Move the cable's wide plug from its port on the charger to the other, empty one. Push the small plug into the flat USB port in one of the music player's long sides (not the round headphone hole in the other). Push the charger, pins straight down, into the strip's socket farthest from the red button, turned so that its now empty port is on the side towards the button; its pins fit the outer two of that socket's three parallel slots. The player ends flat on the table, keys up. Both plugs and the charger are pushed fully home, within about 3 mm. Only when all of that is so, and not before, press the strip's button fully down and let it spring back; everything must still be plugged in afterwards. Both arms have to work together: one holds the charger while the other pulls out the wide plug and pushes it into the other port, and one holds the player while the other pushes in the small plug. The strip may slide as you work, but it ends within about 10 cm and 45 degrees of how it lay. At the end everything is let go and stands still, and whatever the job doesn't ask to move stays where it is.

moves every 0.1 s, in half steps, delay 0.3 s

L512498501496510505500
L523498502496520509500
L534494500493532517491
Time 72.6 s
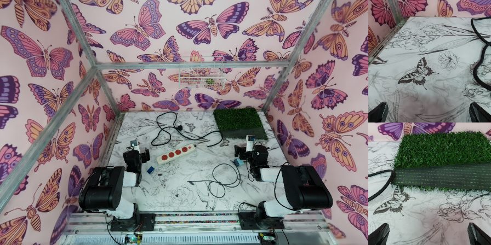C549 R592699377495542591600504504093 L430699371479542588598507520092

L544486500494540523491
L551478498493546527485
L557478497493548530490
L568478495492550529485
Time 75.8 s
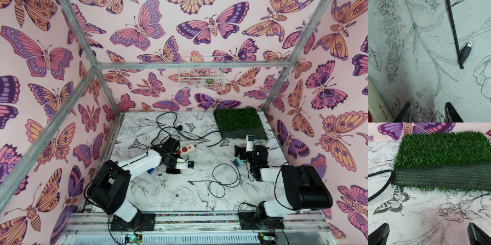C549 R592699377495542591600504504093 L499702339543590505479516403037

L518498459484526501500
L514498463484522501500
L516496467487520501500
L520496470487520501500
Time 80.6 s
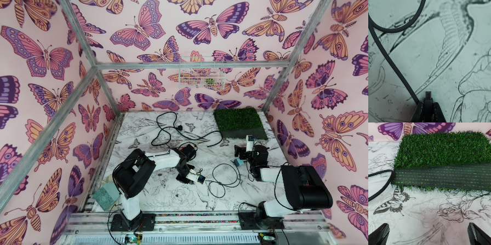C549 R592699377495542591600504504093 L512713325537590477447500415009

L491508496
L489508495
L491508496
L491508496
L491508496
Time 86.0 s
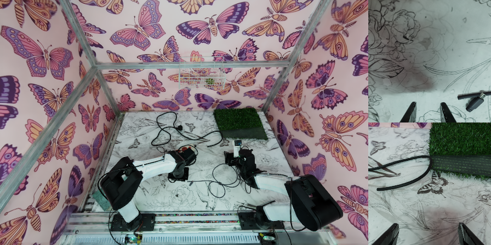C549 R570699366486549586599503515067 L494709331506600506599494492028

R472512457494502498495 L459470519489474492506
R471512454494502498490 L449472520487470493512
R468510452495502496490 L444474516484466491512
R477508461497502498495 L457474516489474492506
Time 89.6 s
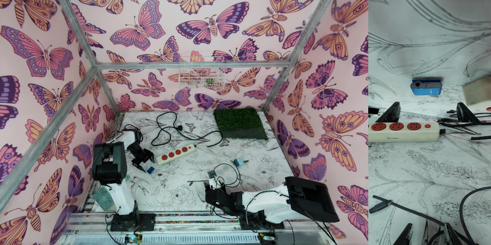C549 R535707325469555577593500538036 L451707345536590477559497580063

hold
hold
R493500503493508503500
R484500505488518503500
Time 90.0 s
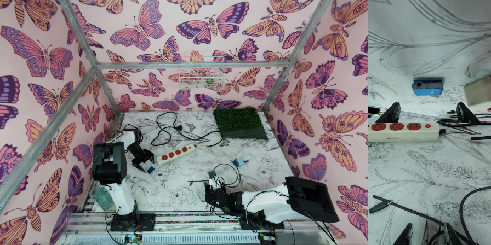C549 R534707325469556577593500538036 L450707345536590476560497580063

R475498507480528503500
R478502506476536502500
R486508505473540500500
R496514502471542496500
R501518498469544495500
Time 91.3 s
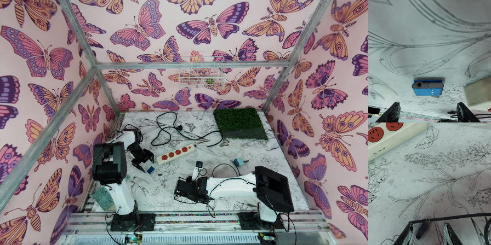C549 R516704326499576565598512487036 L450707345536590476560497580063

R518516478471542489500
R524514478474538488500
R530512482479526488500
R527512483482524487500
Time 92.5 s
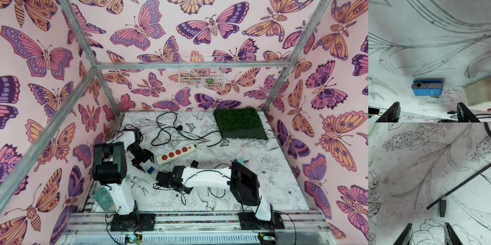C549 R506704322519589541582508444036 L450707345535591477560497580063

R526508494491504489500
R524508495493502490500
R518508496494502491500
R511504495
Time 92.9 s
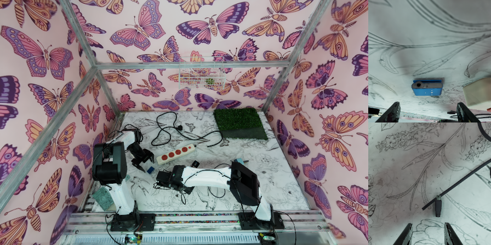C549 R508704322522589539581506442036 L450707345535591477560497580063

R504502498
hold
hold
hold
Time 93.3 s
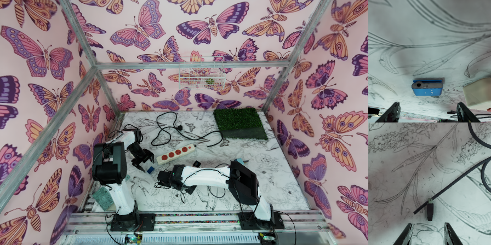C549 R510705321526590536581500441036 L450707345535591477560497580063

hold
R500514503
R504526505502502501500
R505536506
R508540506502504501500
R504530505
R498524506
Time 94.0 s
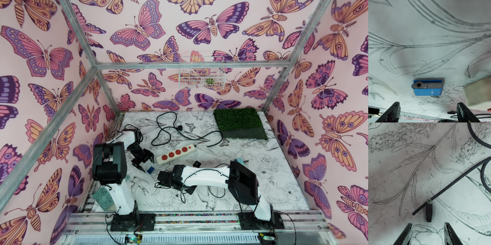C549 R511707321527589536581500441036 L450707345535591477560497580063

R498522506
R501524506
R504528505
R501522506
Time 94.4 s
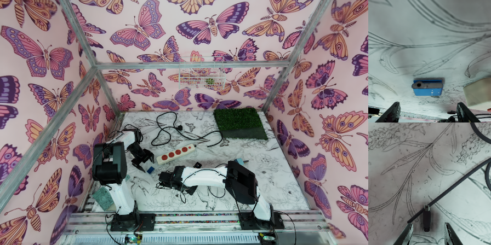C549 R512710322527589535580500440036 L450707345535591477560497580063

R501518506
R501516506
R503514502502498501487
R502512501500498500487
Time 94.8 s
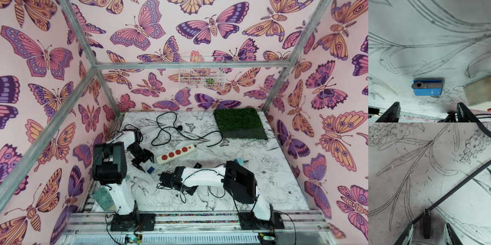C549 R512713322527590535579500439036 L450707345535591477560497580063

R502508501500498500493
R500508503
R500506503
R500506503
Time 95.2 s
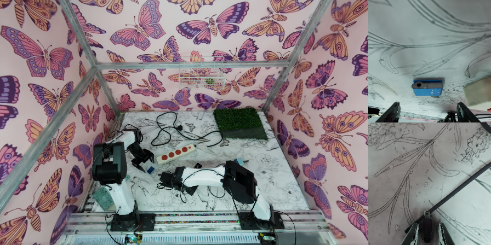C549 R512714323527590535579500439024 L450707345535591477560497580063

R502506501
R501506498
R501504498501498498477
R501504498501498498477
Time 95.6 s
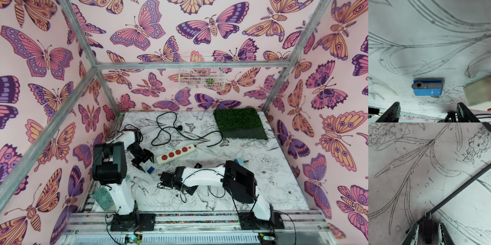C549 R512714323527590535579501439024 L450707345535591477560497580063

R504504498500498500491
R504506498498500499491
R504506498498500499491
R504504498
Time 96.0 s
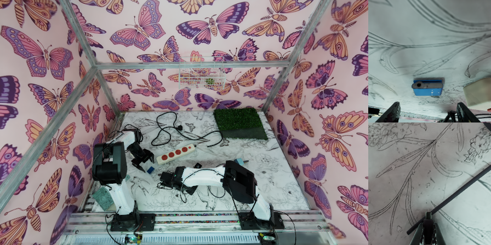C549 R512714323526590536579501439010 L450707345535591477560497580063

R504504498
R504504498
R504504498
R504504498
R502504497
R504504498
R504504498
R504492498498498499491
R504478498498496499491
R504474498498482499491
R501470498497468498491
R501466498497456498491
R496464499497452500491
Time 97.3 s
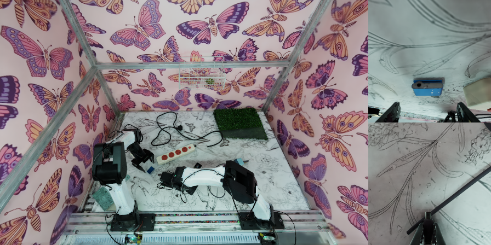C549 R512714323526590536580501441010 L450707345535591477560497580063

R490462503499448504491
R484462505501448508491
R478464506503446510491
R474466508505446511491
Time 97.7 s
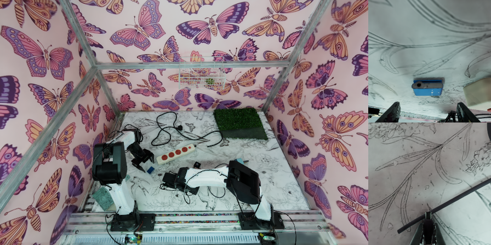C549 R515714323523590537590495457010 L450707345535591477560497580063

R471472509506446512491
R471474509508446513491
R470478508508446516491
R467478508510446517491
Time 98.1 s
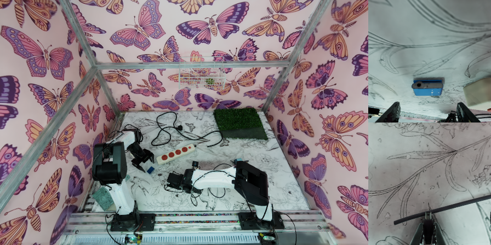C549 R516713323514590540598493481010 L450707345535591477560497580063

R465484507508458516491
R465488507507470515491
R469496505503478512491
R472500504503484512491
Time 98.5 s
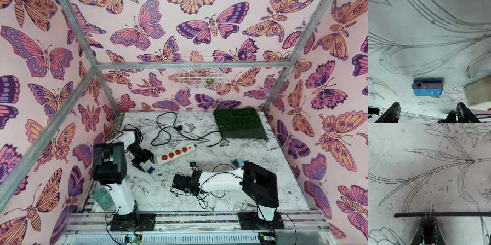C549 R517714323502590544600495506010 L450707345535591477560497580063

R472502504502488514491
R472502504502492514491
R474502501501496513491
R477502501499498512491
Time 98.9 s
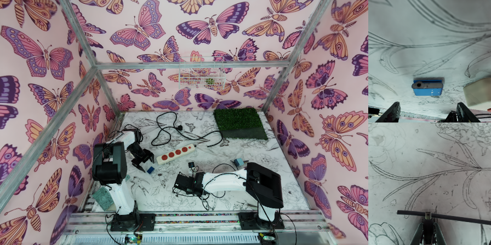C549 R516714324498589545598494517010 L450707345535591477560497580063

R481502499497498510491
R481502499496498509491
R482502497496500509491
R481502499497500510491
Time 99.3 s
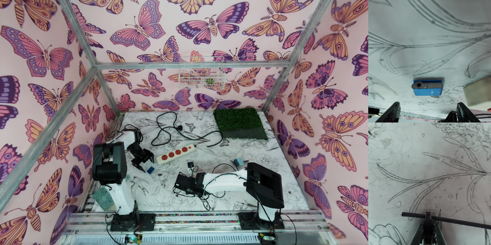C549 R515714324495588546598496519010 L450707345535591477560497580063

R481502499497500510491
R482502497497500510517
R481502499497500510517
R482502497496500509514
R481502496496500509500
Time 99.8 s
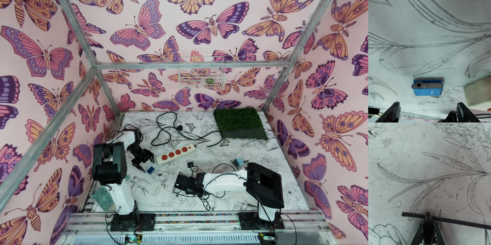C549 R515714324495588546598495519011 L450707345535591477560497580063

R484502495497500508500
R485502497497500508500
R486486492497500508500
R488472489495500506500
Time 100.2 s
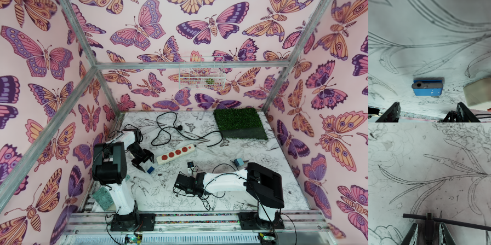C549 R515714325494588547598496519025 L450707345535591477560497580063

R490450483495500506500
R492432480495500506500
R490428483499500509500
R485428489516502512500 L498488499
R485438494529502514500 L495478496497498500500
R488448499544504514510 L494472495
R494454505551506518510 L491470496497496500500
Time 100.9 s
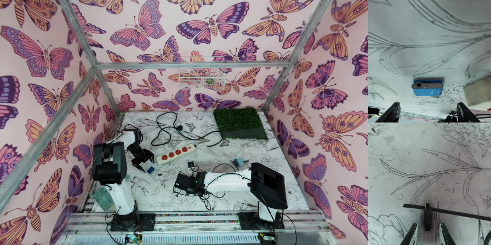C549 R516711322495590544598496520026 L450707345535591477560497580063

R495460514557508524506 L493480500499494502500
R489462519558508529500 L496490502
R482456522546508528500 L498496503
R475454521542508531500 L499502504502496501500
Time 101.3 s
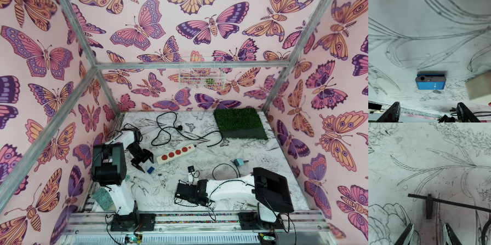C549 R516710319493582556597493522035 L450705344536590476559498581063

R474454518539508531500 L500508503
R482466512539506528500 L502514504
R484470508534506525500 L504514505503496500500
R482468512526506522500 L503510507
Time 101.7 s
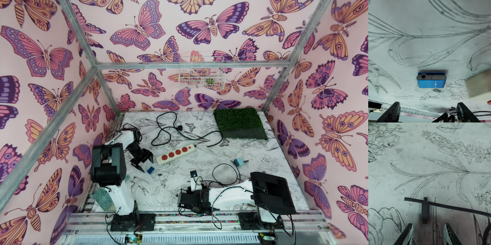C549 R517710320489570571598495521036 L450705344536590476558498581063

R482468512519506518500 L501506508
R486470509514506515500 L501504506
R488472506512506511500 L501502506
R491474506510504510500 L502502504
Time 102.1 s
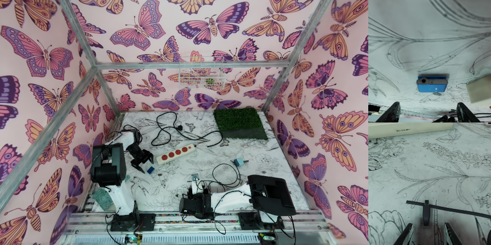C549 R517710321484561578598499520036 L450706343536590477558498582063

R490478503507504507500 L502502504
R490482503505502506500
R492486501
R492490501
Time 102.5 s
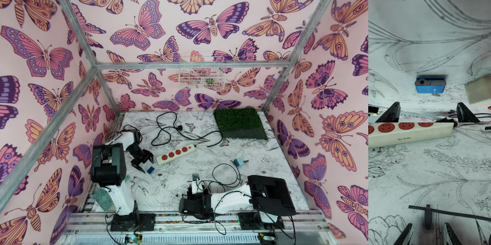C549 R516709321484557580598501519036 L450706344536591478557497582063

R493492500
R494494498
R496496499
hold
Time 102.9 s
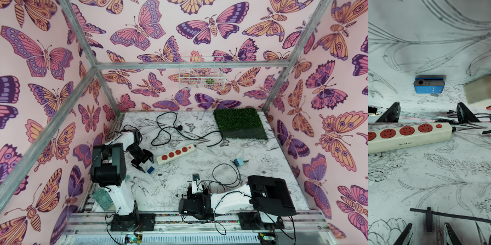C549 R515708322484555582598502518036 L450706344536591478557497582063

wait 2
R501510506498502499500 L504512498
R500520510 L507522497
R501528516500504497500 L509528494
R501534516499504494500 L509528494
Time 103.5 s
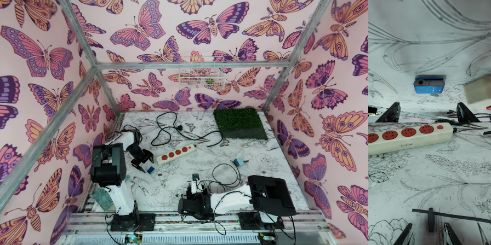C549 R515707322483555582598503518036 L450707344536591479557497582063

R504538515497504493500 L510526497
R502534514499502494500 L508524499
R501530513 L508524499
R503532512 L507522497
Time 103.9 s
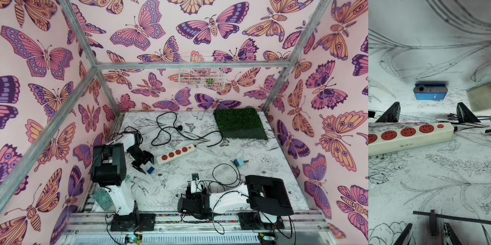C549 R514709323484555582599504517036 L451709343536591479556497583063

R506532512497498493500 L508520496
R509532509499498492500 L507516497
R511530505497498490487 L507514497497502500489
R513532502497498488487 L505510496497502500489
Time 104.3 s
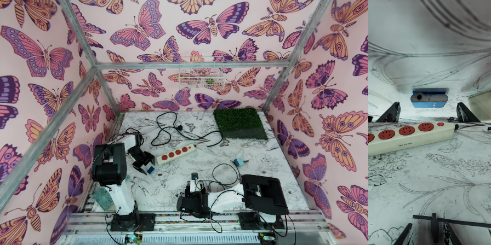C549 R513711324484554582599506516036 L452712343536591480556496583063

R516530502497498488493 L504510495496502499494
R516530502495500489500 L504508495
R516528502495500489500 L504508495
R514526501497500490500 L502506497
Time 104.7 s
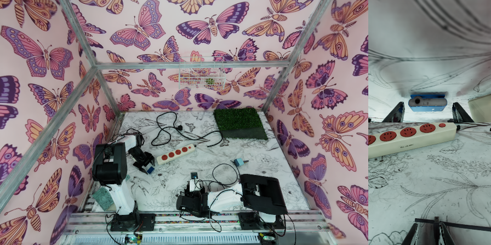C549 R512711325483554583599506516024 L452713344536591480556496583054

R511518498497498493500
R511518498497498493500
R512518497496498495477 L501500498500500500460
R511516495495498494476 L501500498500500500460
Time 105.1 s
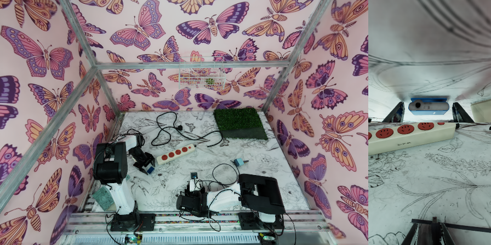C549 R513712326484554583599504516024 L452714343536591478556497583053

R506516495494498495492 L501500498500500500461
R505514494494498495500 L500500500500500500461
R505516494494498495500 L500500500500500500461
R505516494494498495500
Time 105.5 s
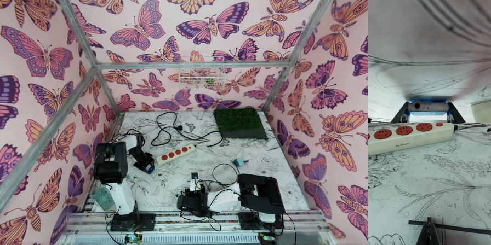C549 R514712326485553584599504516000 L452714343536590478557498582040

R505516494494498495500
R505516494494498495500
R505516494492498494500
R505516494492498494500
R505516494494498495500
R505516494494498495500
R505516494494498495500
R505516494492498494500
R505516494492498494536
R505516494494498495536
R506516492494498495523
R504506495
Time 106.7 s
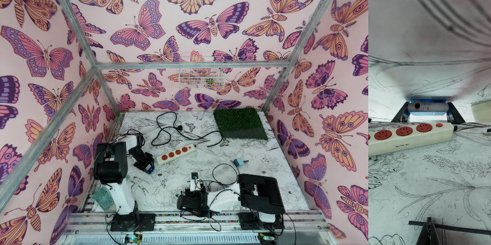C549 R514712326485552584599504515007 L452714343536590478557498582040

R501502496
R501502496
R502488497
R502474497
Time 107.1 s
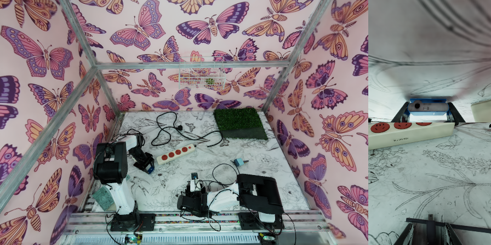C549 R514714326485554583599502516036 L452714343536590478557498582040

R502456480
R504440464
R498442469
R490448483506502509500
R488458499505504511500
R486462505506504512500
